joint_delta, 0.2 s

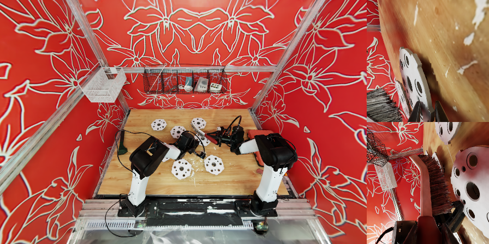R joints 8 116 45 50 -60 84, 395 -103 102, 34 93 -17, -25 -8 -97, 30. L joints -39 119 56 27 7 95, 381 -30 31, 55 -60 -58, -39 42 -82, 14. Camera -60 64 791, 64 1 -76, 0 -100 -1

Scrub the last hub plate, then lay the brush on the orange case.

R501496498506497494470 L500500500500500500496
